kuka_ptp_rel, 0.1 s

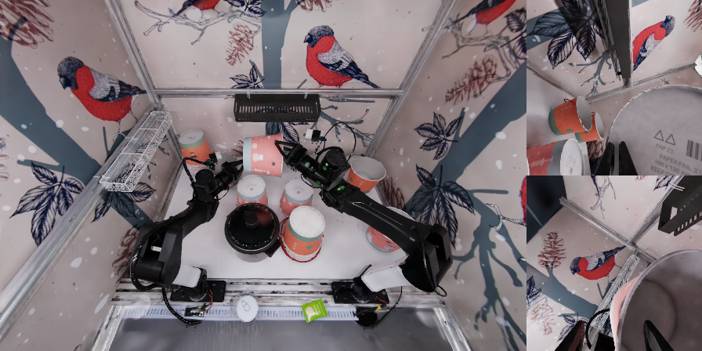R joints 37 81 68 24 -14 61, 349 5 421, 61 77 19, 50 -19 -84, 49. L joints -10 82 42 48 32 -79, 399 140 297, 74 -66 12, -27 -13 96, 3. Camera -152 55 849, 66 1 -75, 1 -100 0

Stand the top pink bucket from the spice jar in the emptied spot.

R: GRIP(49.6)
L: GRIP(0.0)
